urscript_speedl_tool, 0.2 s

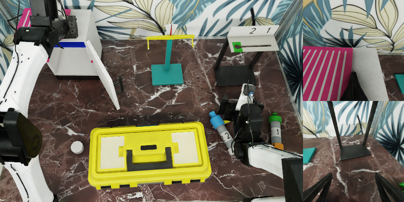R 316 753 390, 18 38 91, 98 -3 -19, 95. L -285 588 593, -3 59 81, 100 1 3, 0. Camera 843, 0 89 45, 100 0 0

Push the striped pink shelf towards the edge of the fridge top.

speedl(in_tool([0.000, 0.000, 0.000, 0.00, 0.00, 0.00]), a=5) # right
rq_move(0) # right
speedl(in_tool([0.002, -0.009, -0.003, 0.00, 0.00, 0.01]), a=5) # left
rq_move(255) # left
